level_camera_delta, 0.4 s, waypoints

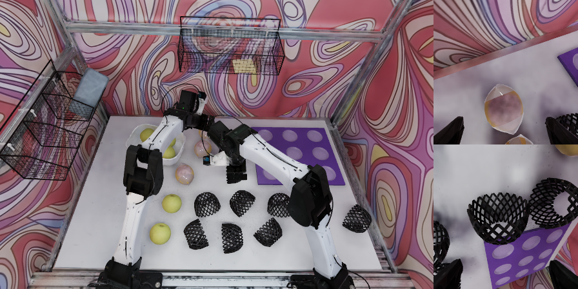R 98 755 504, 17 93 33, -3 -33 94, 95. L -39 765 732, 38 71 60, 90 -12 -42, 91. Camera 886, 2 78 62, 100 -3 0

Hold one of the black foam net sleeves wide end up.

R498512496496496493500 L502515502498502500499
